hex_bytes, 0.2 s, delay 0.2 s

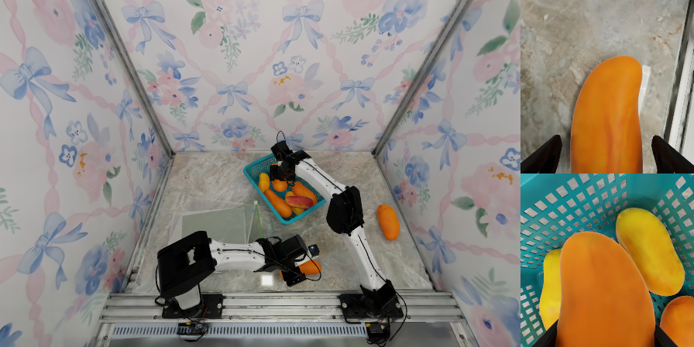R 88 793 623, -13 90 41, 99 12 6, 65. L 137 837 234, 53 84 9, 26 -6 -96, 84. Camera 882, 0 78 63, 100 0 0

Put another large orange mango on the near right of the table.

8688066F883186180B58C80080080080080080016D
